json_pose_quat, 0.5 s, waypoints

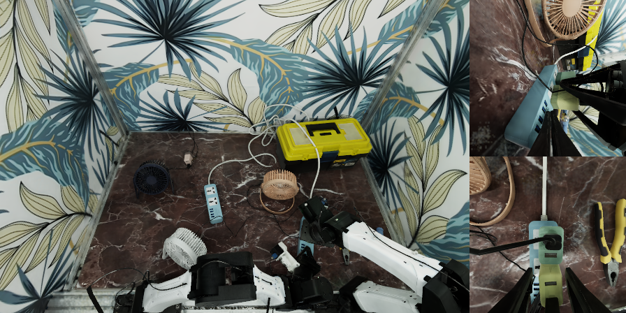R 211 -228 62, 33 -9 -94, -26 -97 0, 45. L 163 -207 40, 86 -40 -32, 19 -33 93, 0. Camera -109 59 889, 62 -2 -78, -1 -100 2
{"right": {"position": [0.211, -0.228, 0.062], "rotation": [0.021, 0.976, -0.129, 0.172], "gripper": 0.045}, "left": {"position": [0.163, -0.207, 0.040], "rotation": [0.455, 0.727, 0.360, 0.368], "gripper": 0.000}}

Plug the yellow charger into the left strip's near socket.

{"right": {"position": [0.210, -0.230, 0.062], "rotation": [0.026, 0.976, -0.129, 0.172], "gripper": 0.000}, "left": {"position": [0.161, -0.201, 0.025], "rotation": [0.435, 0.742, 0.350, 0.370]}}
